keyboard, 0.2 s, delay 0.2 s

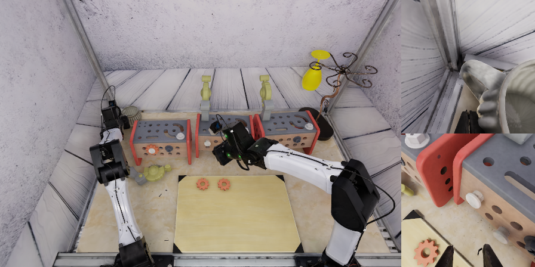R 52 692 499, -45 71 54, 79 2 62, 30. L -437 814 792, -20 52 83, 97 -1 24, 0. Camera 848, -2 76 65, 100 2 0

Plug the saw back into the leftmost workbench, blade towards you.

L> d7 f5 s7 k1
